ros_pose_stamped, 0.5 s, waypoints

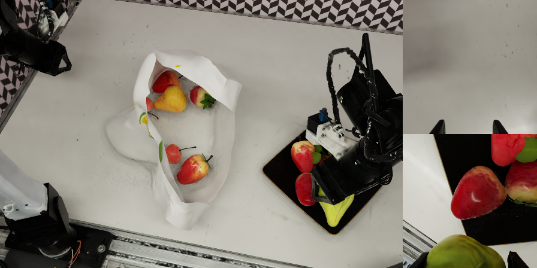R 162 -188 113, 0 15 -99, 61 -79 -13, 64. L 347 414 125, 48 -9 -87, -18 -98 0, 39. Camera -129 -12 690, 53 11 -84, 20 -98 -1
right_pose: {position: {x: 0.1616, y: -0.1882, z: 0.1133}, orientation: {x: -0.945, y: -0.319, z: -0.023, w: 0.074}}
right_gripper: {position: 0.0637}
left_pose: {position: {x: 0.3470, y: 0.4144, z: 0.1252}, orientation: {x: 0.964, y: -0.089, z: 0.251, w: 0.022}}
left_gripper: {position: 0.0392}

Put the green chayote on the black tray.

right_pose: {position: {x: 0.1555, y: -0.2049, z: 0.1056}, orientation: {x: -0.937, y: -0.340, z: -0.025, w: 0.079}}
right_gripper: {position: 0.0576}
left_pose: {position: {x: 0.3478, y: 0.4141, z: 0.1256}, orientation: {x: 0.963, y: -0.092, z: 0.252, w: 0.023}}
left_gripper: {position: 0.0399}
